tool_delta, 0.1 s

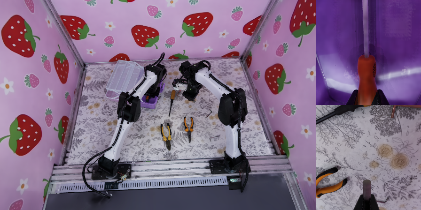R 162 869 534, 1 100 -2, 54 1 84, 7. L -83 940 598, -26 97 3, 94 26 -21, 23. Camera 971, -2 87 49, 100 3 0

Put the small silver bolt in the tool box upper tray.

R500500500500500500493 L500498500501500500494
